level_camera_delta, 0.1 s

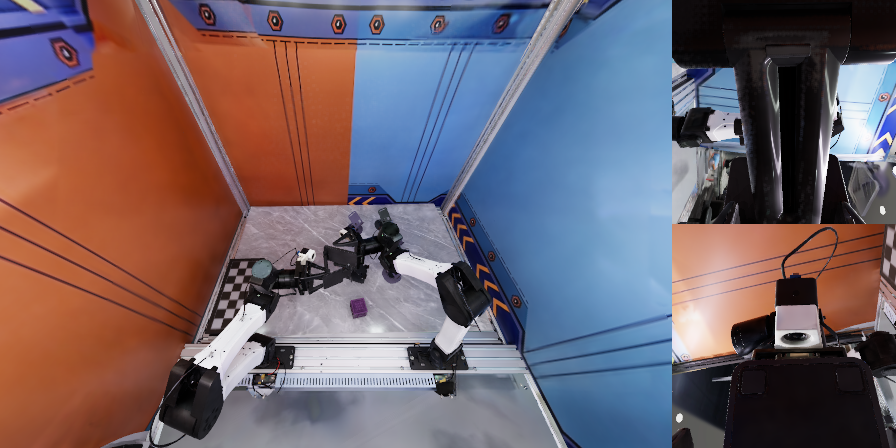R 5 608 378, -96 -4 -29, 2 98 -21, 93. L -30 603 293, 100 -6 4, -6 -99 14, 48. Camera 885, 0 76 64, 100 0 0

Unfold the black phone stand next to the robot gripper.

R541501546505516501501 L500495497497502500484
